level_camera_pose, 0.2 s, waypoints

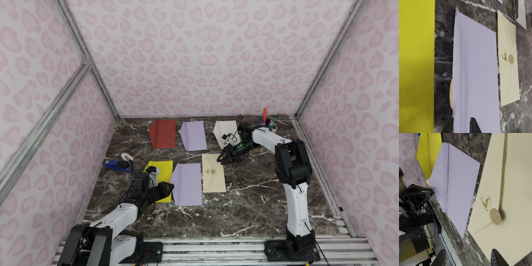R 102 807 483, -80 54 -27, 52 84 15, 41. L -139 844 366, 56 62 55, 74 -67 0, 17. Camera 890, 0 77 63, 100 0 0
R526702371420554473552584515041 L465711341556562555574433500017

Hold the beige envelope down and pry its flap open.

R526702371420554474552584515041 L465709339558564550574433501018
